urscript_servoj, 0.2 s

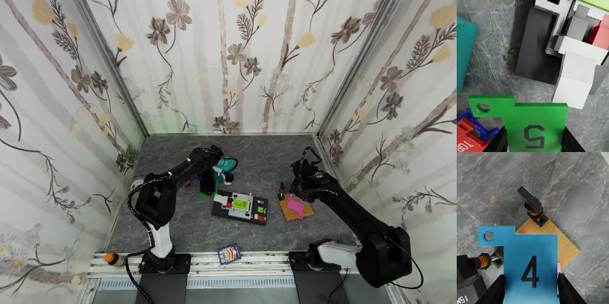R joints 16 70 52 -54 17 45, 257 -284 135, 34 -21 -92, -54 -84 -1, 53. L joints -29 107 84 -68 2 55, 299 137 103, -3 -1 -100, -100 -8 3, 54. Camera -130 52 908, 63 -1 -78, -2 -100 0
servoj([0.2786, 1.2207, 0.9044, -0.9475, 0.2994, 0.7895]) # right
rq_move(113) # right
servoj([-0.4988, 1.8663, 1.4675, -1.1906, 0.0435, 0.9681]) # left
rq_move(111) # left

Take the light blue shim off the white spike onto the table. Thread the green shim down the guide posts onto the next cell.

servoj([0.2458, 1.3635, 1.1328, -1.0320, 0.2951, 0.7553]) # right
rq_move(129) # right
servoj([-0.6439, 1.8536, 1.6229, -1.3200, 0.0203, 0.9223]) # left
rq_move(121) # left
